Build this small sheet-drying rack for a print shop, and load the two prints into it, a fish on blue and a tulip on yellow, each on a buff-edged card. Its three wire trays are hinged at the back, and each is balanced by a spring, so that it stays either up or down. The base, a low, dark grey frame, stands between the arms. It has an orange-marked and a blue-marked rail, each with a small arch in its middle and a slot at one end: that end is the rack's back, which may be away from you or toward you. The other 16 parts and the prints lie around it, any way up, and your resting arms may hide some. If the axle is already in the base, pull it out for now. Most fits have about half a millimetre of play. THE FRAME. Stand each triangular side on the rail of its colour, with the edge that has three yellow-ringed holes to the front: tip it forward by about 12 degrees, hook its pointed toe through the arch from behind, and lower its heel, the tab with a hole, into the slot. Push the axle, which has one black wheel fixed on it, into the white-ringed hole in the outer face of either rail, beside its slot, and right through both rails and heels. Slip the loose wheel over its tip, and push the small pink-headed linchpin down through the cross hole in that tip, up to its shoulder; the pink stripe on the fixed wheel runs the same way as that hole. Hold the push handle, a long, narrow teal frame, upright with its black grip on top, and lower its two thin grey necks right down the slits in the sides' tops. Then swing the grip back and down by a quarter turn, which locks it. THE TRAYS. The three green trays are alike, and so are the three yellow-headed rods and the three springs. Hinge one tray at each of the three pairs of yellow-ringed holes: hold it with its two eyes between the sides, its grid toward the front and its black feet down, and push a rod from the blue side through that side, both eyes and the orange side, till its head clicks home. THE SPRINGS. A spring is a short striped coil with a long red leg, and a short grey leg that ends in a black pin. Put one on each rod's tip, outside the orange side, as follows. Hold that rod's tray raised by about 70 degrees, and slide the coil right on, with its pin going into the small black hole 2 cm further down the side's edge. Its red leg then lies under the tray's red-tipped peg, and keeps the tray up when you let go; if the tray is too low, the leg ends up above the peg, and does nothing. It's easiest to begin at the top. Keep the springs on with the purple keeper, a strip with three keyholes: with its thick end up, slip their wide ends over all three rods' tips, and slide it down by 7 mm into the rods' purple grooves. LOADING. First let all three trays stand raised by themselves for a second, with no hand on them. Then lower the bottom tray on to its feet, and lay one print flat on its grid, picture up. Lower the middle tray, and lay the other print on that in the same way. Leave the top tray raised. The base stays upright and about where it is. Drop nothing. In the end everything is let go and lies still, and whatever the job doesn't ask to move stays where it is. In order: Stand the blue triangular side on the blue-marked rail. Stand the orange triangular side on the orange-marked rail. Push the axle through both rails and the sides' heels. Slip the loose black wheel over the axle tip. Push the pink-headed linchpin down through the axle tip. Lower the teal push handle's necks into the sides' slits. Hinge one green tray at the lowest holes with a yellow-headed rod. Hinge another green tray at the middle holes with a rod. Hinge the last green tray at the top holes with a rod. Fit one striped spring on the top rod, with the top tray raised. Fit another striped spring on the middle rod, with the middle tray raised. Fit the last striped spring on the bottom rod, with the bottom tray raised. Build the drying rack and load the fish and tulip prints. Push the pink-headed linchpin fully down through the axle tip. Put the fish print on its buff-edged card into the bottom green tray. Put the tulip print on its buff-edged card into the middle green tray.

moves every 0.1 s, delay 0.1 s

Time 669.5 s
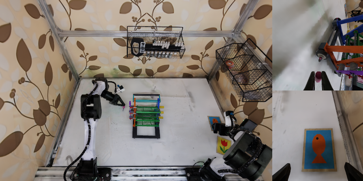C551 R635714353504573568600502493093 L478713393585549481536419453011

L516504508505499490490
L515503502503500494490
L513501502502500496490
L509498503502499496490
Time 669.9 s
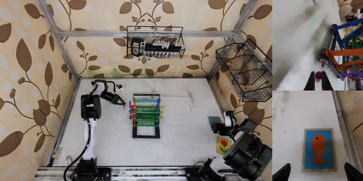C551 R635714353504573568600502493093 L480714394587545482532419451011

L505497504502498496490
L504497504502498496490
L504496504503498495490
L504495504503499496490
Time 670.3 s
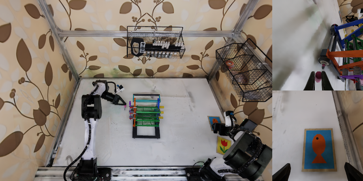C551 R635714353504573568600502493093 L480715394588544483532418452011

L503494503503499497490
L502493503
L501494502
L500494501
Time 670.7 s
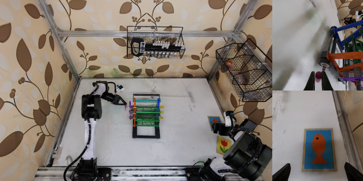C551 R635714353504573568600502493093 L481715395589542484530418451011

L500494500
L500494500
L500495500
L500497500
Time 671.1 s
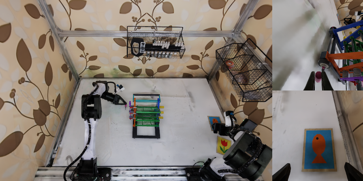C551 R635714353504573568600502493093 L481714395589542485530419450011

hold
hold
hold
L502502501495499502490
L504503502491497503490
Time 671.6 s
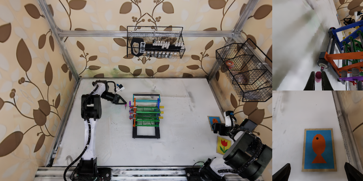C551 R635714353504573568600502493093 L481713395589542485530418451011

L508504503488495504490
L511508503485495505490
L512510504485495505490
L512511505486495506490
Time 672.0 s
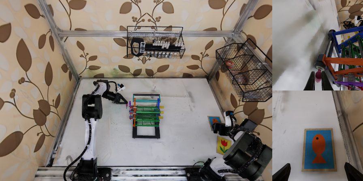C551 R635714353504573568600502493093 L484712396589543484534415460011

L510515504487495505490
L509519503487496505490
L507520504490497505490
L507521504492498505490
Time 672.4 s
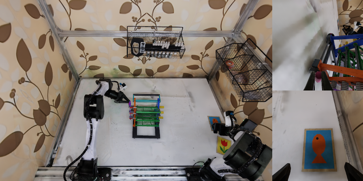C551 R635714353504573568600502493093 L488711397589544484538412470011

L505523501494499504490
L503525498495500504490
L500525496496500503490
L498525493495500503490
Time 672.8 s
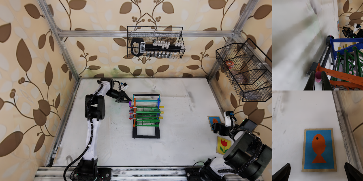C551 R635714353504573568600502493093 L490712397588544483539412473011

L498521494496500503490
L498515497498501503490
L499511500
L499510500
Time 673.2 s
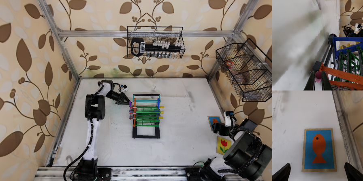C551 R635714353504573568600502493093 L489714396588543483539411476011

L499510500
L499510500
L499510500
L499510499
L498511498
